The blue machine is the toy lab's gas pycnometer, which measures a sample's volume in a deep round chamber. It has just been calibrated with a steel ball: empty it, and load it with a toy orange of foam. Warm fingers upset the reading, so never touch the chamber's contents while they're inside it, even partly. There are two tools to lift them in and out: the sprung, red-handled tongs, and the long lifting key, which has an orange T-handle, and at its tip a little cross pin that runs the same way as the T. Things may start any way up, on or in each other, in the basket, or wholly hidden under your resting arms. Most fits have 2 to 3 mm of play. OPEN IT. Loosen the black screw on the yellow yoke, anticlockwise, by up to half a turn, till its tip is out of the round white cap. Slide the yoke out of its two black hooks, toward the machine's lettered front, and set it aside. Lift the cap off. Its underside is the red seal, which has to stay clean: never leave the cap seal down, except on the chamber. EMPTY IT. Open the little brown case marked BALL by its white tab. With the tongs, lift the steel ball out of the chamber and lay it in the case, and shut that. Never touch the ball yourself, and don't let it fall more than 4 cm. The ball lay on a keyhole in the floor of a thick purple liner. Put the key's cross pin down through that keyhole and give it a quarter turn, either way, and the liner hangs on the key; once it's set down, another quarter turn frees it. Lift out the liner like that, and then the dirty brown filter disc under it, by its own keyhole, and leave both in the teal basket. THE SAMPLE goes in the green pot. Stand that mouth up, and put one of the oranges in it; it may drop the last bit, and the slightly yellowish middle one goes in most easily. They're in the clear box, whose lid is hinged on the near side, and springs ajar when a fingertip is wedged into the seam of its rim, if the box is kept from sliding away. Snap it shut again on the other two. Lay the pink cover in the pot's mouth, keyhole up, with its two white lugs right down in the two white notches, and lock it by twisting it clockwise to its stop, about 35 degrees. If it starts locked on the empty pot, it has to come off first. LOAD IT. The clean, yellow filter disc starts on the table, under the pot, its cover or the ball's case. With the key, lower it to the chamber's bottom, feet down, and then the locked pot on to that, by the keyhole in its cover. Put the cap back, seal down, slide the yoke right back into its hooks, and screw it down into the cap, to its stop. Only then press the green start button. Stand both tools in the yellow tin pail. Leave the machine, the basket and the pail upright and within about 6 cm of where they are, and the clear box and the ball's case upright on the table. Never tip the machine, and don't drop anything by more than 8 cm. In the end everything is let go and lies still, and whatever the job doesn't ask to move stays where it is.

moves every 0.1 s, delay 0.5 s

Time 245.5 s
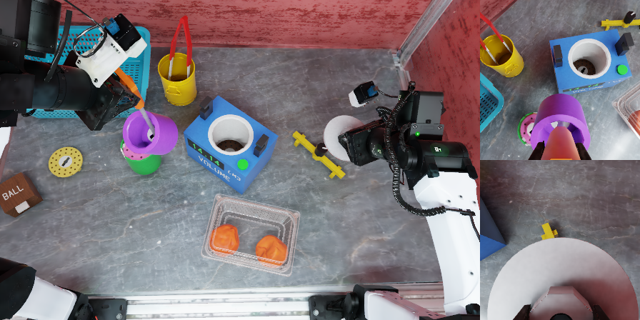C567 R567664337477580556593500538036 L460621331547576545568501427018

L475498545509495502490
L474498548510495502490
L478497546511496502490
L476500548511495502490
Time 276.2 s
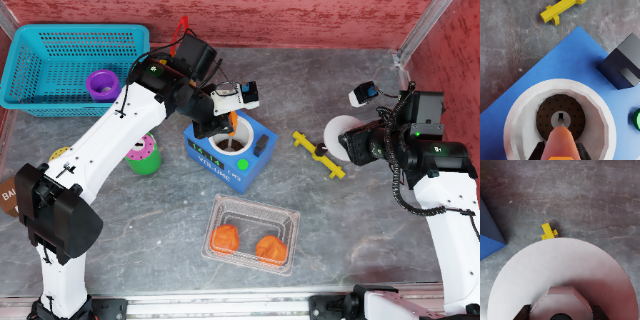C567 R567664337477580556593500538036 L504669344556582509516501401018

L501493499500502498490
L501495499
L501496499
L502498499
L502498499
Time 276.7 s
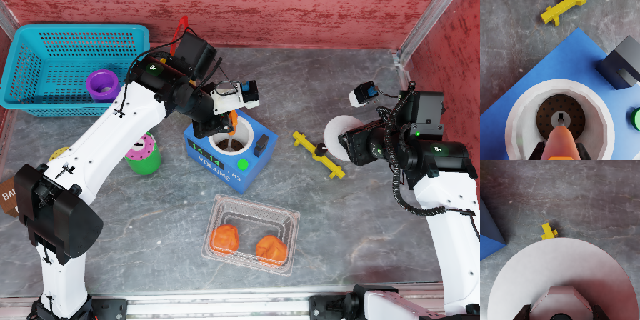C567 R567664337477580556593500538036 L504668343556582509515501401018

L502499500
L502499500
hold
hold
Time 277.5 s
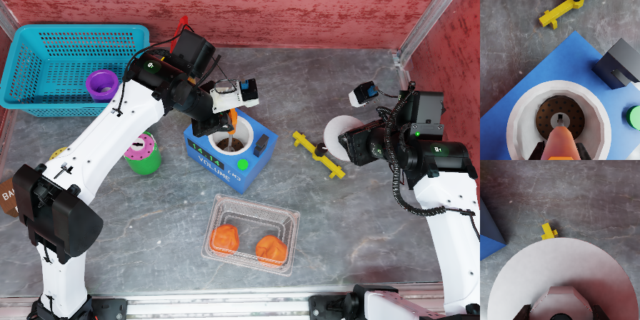C567 R567664337477580556593500538036 L504667343557582508514500401018

L497489498
L495483498500500499490
L494477496502500498490
L493473494503500498490
L492468492504500498490
L492460490506500496490
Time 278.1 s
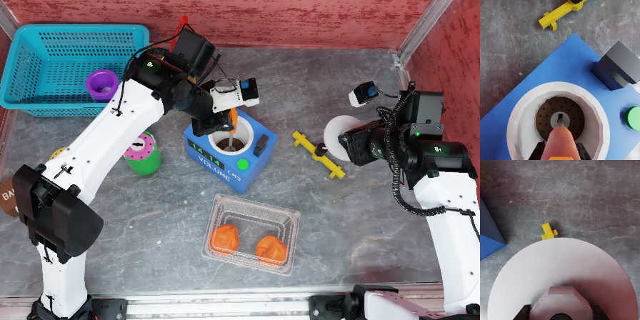C567 R567664337477580556593500538036 L504665343558581508514500401018

L491455488506500496490
L490452487507500495490
L490450487507500495490
L490452486507500495490
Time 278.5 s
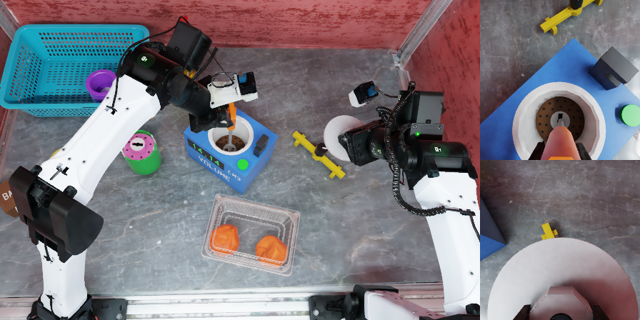C567 R567664337477580556593500538036 L503661343559580508514500401018

L490454487507499496490
L490455488507499496490
L484461485504494497490
L478467482501489498490
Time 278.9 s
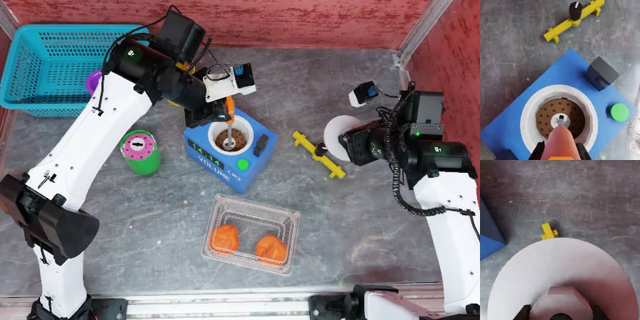C567 R567664337477580556593500538036 L502650341562577512514504401018

L469474475497484500490
L463482471494481502490
L457488472493481505490
L454488478495482505490
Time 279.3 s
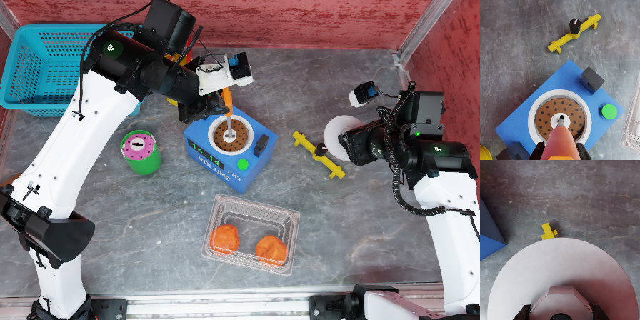C567 R567664337477580556593500538036 L500641340564575516515508401018

L465491487498486504490
L463489492499488503490
L461487495500488503490
L465488497501490502490
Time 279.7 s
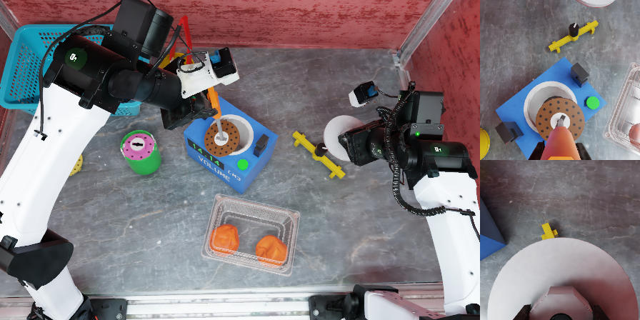C567 R567664337477580556593500538036 L491633331562575521528503404018

L462482500504489501490
L461477501506489500490
L467478501506491500490
L464479506506490500490
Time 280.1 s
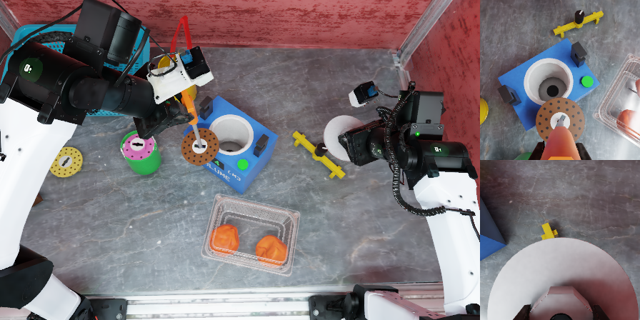C567 R567664337477580556593500538036 L480631329558577525539501408018

L464483508506490500490
L469486506505492501490
L467490511506491501490
L467490513506491501490
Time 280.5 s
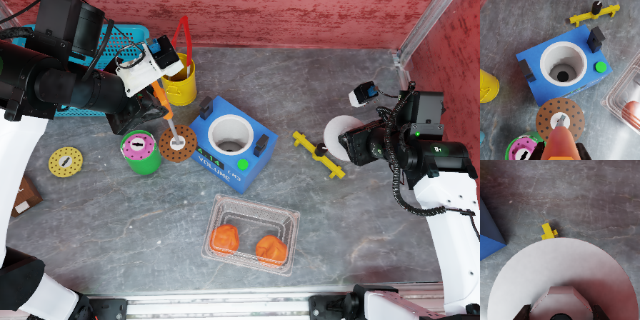C567 R567664337477580556593500538036 L470627331556577532548501412018

L472492513506492500490
L469493518506491500490
L470494522506490500490
L474495521506492501490
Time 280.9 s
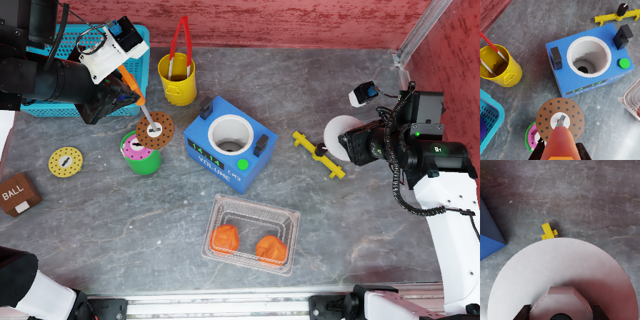C567 R567664337477580556593500538036 L458625335552576540558503419018

L472497525506491501490
L470499528506490501490
L473499525506491501490
L471499528506491501490
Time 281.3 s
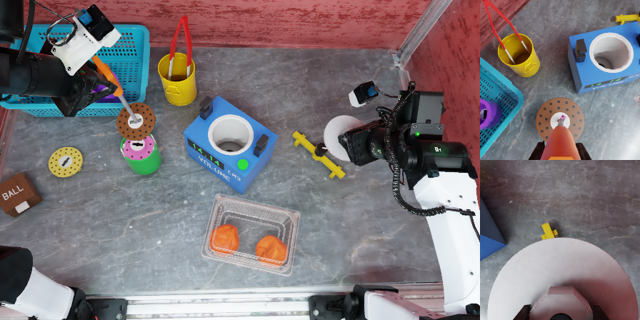C567 R567664337477580556593500538036 L448624339547575546567504426018

L469500530506490501490
L473499527505491501490
L470500528505490501490
L469499529506490501490
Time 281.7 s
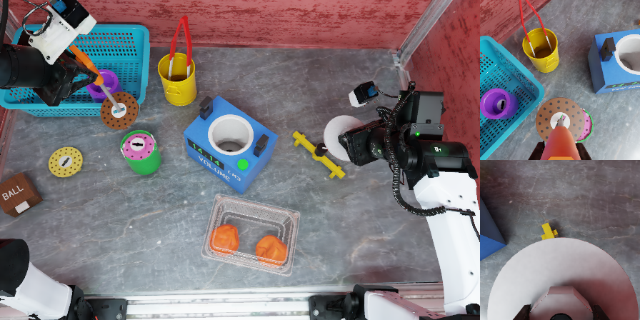C567 R567664337477580556593500538036 L440625345543574551573505432018

L472498526506490501490
L469500528505489501490
L468501530505489502490
L471499527505490502490
